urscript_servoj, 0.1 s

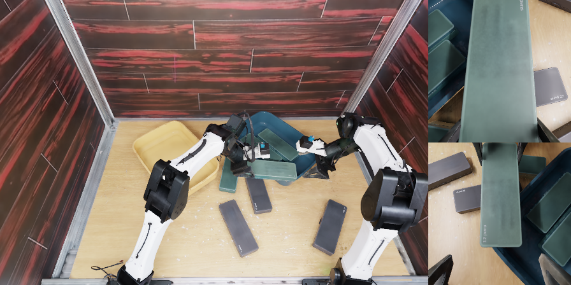R joints -8 109 97 -79 -40 -94, 365 -248 170, 6 64 -77, 100 -10 0, 94. L joints -35 132 118 -54 32 53, 387 -70 117, -4 -61 -79, -100 8 -1, 68. Camera -123 70 896, 63 0 -78, -1 -100 0
servoj([-0.1463, 1.9060, 1.6877, -1.3852, -0.6933, -1.6366]) # right
rq_move(1) # right
servoj([-0.6116, 2.2998, 2.0615, -0.9374, 0.5578, 0.9297]) # left
rq_move(71) # left

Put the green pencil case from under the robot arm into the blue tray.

rq_move(0) # right
servoj([-0.6146, 2.2972, 2.0465, -0.9281, 0.5932, 0.9340]) # left
rq_move(104) # left
